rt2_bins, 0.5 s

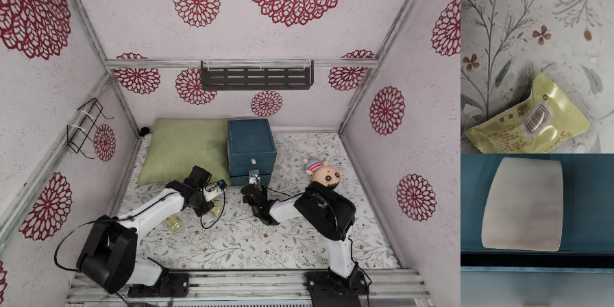R 383 -40 45, 88 6 -47, 7 -100 0, 14. L 269 151 93, 31 -24 -92, -84 -52 -14, 38. Camera -128 58 885, 64 0 -77, -1 -100 -1

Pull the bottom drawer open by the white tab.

0 72 120 127 122 127 125 222 139 106 141 132 122 122 158
